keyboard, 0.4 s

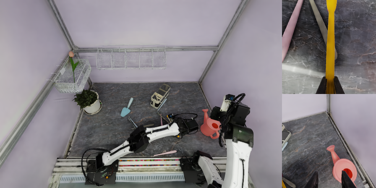R 444 583 349, 29 58 76, 93 0 -36, 37. L 249 832 333, 8 91 40, 92 -22 32, 12. Camera 884, 0 78 63, 100 0 0

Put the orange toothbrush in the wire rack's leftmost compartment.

R> x1 L> d2 r1 w1 x4
